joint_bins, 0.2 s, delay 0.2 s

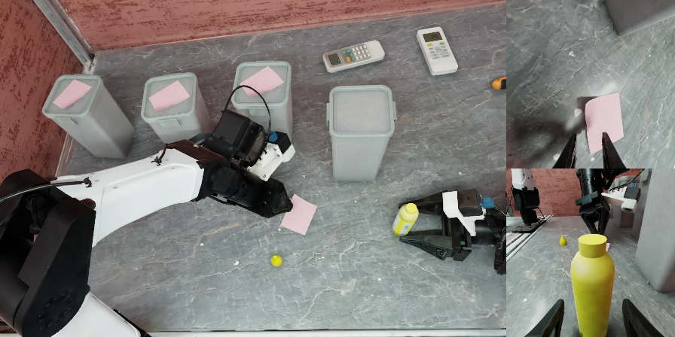R joints 0 122 21 71 -84 -30, 248 -139 36, 9 99 -7, 100 -9 -1, 56. L joints -27 100 54 -26 25 -4, 281 81 29, 7 -51 -86, -48 -77 42, 22. Camera 8 4 697, 46 18 -87, 8 -98 -16

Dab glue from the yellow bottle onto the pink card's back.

128 128 128 128 128 128 156 129 125 121 141 128 128 61
